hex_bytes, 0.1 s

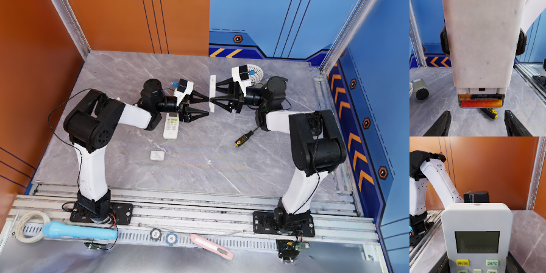R 40 592 505, -100 -7 5, 5 1 100, 52. L 12 667 510, 100 -1 -6, -6 -1 -100, 60. Camera 842, 1 86 50, 100 -1 0

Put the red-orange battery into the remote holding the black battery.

800800800800800800DFA80980181080080080068F
